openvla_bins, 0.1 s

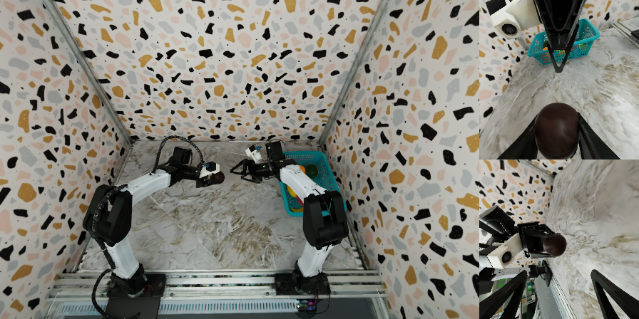R -6 61 858, -89 18 42, 45 35 82, 92. L -93 76 884, 87 17 47, 5 91 -42, 46. Camera 899, 1 -63 -78

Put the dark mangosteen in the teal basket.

128 128 128 128 128 128 255 129 129 128 127 127 127 5
